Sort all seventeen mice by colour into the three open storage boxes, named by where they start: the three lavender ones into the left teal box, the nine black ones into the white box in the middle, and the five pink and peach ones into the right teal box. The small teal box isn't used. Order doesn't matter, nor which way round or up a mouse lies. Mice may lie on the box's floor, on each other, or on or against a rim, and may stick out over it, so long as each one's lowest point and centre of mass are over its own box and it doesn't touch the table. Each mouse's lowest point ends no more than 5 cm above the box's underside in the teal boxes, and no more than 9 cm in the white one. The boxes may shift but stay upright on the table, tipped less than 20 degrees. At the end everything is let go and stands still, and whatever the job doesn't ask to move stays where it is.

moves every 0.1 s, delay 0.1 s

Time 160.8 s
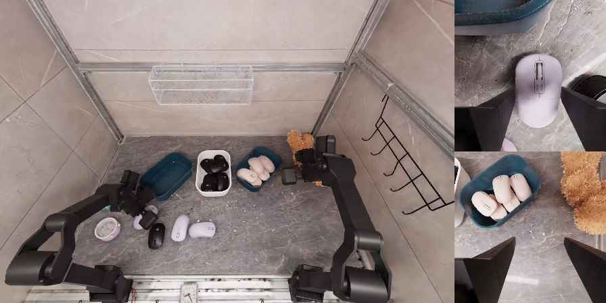C550 R569655351495588547599500511065 L414697327509599510579500439053

L500485500
L500484500
L500484500
L500485500
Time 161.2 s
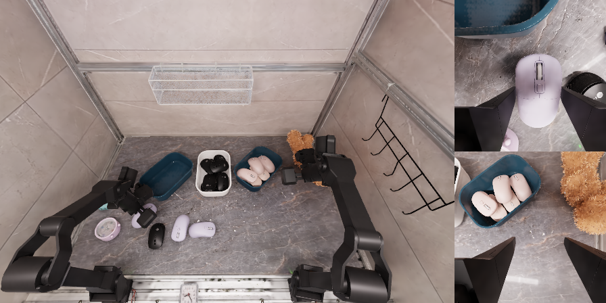C550 R569655351495588547599500511065 L414691327509599510579499439053

L500490500
L500490500
L500488500
L500484501
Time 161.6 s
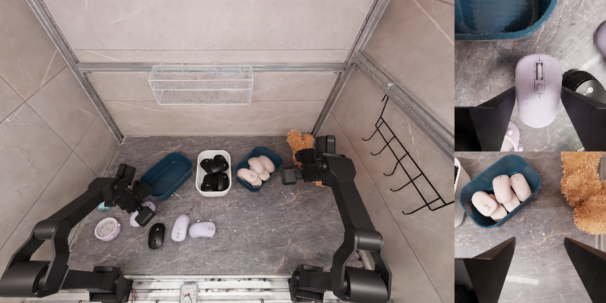C550 R569655351495588547599500511065 L414687327509599510579499439053

L500484501
L500484500
L500485500
L500491500
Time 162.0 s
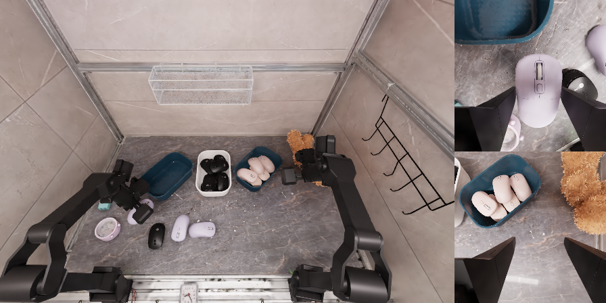C550 R569655351495588547599500511065 L414681327509599510579499439053

L500497500
hold
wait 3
L500499502
L501498507500497500490
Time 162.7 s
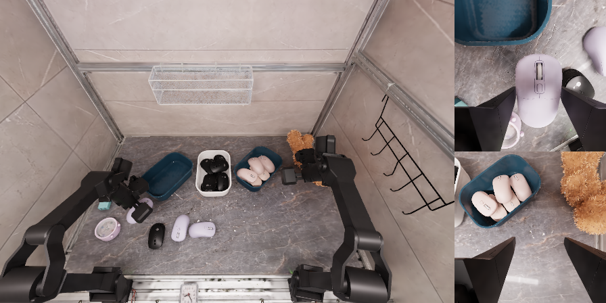C550 R569655351495588547599500511065 L414679327509599510579500439053

L502496515500493500490
L504495522500490500490
L505494528499487500490
L507495533499485500490
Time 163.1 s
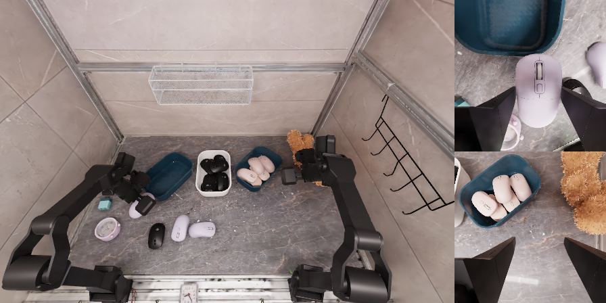C550 R569655351495588547599500511065 L415678334507599511585499447053

L508496538499483500490
L510499541499481500490
L512500543499479500490
L514503544500479500490
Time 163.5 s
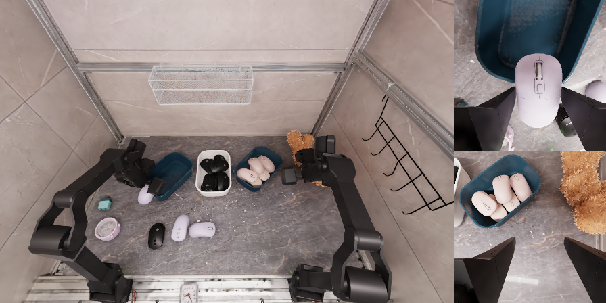C550 R569655351495588547599500511065 L418677349504599511595500469053

L516506544500478500490
L518510543500478500490
L519513541500478499490
L519516537501479499490
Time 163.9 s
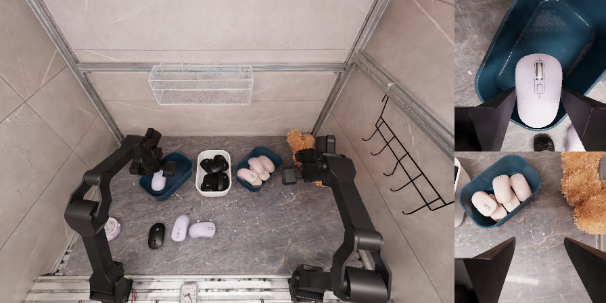C550 R569655351495588547599500511065 L425680366500599511600500499053

L519517533501480500490
L518517529501481500490
L516516525501483500490
L515515521501486499490
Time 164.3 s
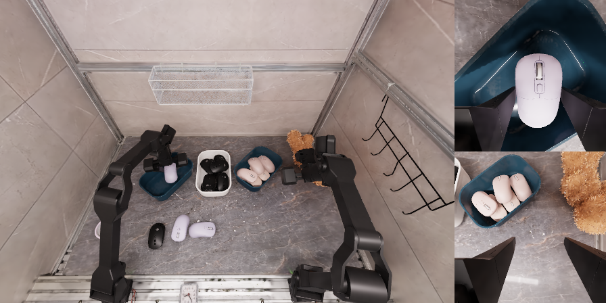C550 R569655351495588547599500511065 L432687379496599512597501526053

L511514516501488499490
L509510511501492500490
L505506506501495500490
L502503503
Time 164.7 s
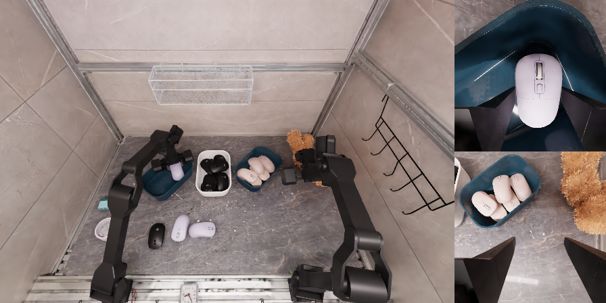C550 R569655351495588547599500511065 L436693385495599512592500539053

hold
hold
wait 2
L501502500
L500507500
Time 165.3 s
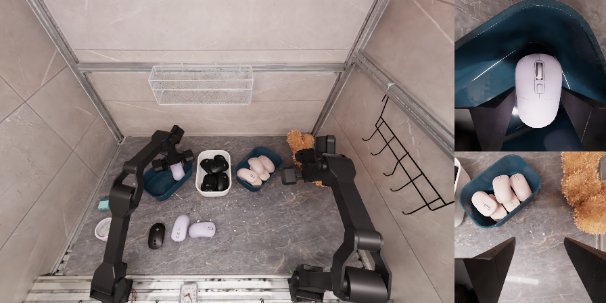C550 R569655351495588547599500511065 L437693385495599513592500540053

L500510500
L500505500
hold
hold
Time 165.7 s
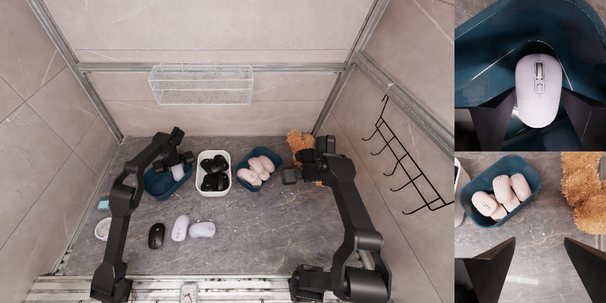C550 R569655351495588547599500511065 L437696385495599513592500540053

hold
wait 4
L500499500500500500517
L500500500500500500517
L500494500500500500513
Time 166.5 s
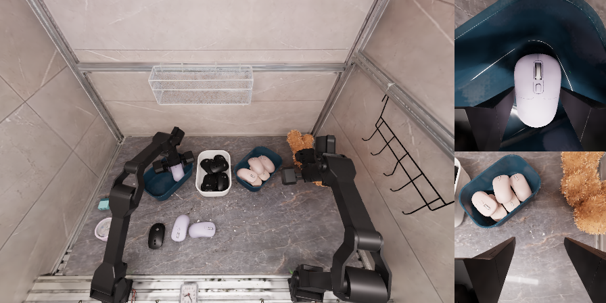C550 R569655351495588547599500511065 L437695385495599513592500540064

L499489500
L500485500502500500500
L501485500
L501486499
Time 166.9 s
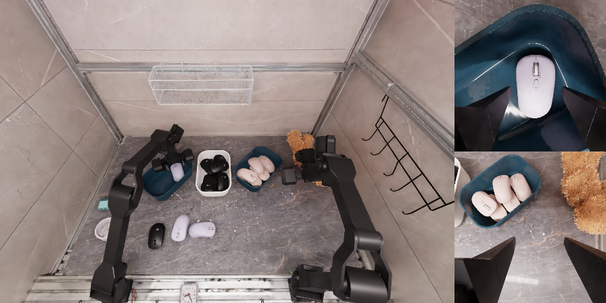C550 R569655351495588547599500511065 L437691385495599514592499540069

L499488500
L500490499501500499500
L500488499
L501485499502500500500
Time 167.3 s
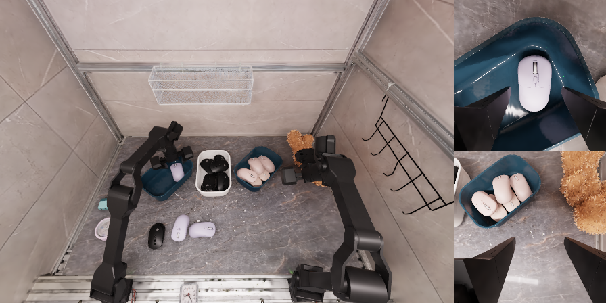C550 R569655351495588547599500511065 L437686385495599515592498540069

L500485500
L501485499
L500489499501500499500
L500495500
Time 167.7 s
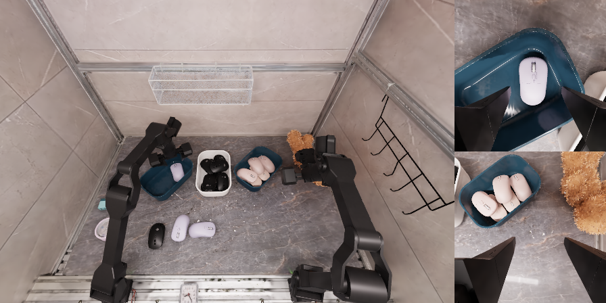C550 R569655351495588547599500511065 L437680385495598517592497540069

hold
hold
hold
hold
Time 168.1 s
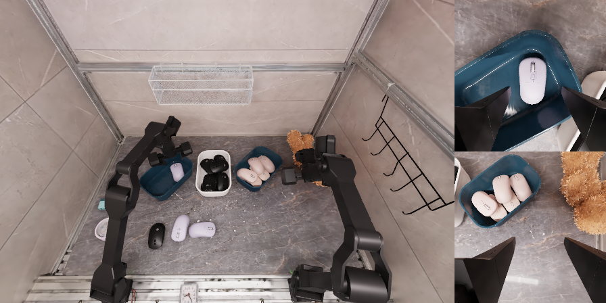C550 R569655351495588547599500511065 L437679385496598518591497540069

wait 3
L502501498500502500500
L508501494499506501500
L516501489498512502500
L524500483498518502500
L530501477498523502500
